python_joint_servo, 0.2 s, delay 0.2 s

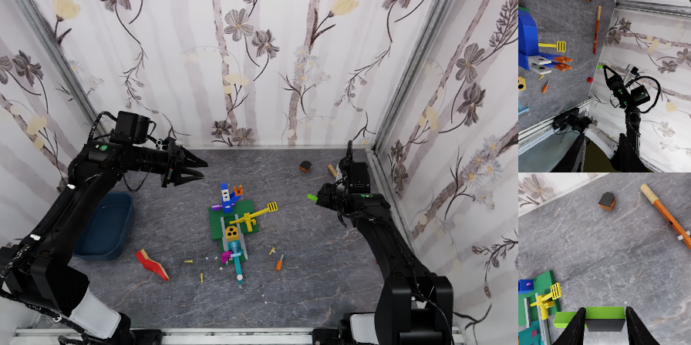R joints 1 78 59 -30 -10 19, 371 -269 181, 63 19 -76, -13 -93 -34, 35. L joints -13 93 99 -56 56 -59, 342 88 345, 16 -87 -46, 31 -40 86, 29. Camera -128 -65 903, 64 0 -77, 0 -100 0
right.servo_j([0.021, 1.357, 1.025, -0.531, -0.183, 0.335])
right.gripper.move(0.035)
left.servo_j([-0.224, 1.623, 1.721, -0.975, 0.969, -1.035])
left.gripper.move(0.029)

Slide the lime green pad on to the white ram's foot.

right.servo_j([0.141, 1.370, 1.082, -0.332, -0.208, 0.367])
right.gripper.move(0.000)
left.gripper.move(0.028)
